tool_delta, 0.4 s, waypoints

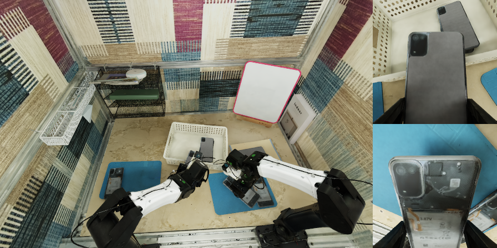R 238 812 294, 2 100 -2, 72 0 69, 76. L 6 778 374, 7 71 70, 93 21 -31, 76. Camera 879, -2 76 65, 100 2 0

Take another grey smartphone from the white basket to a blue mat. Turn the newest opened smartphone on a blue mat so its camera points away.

R490510516501502573483 L504526458503536515483
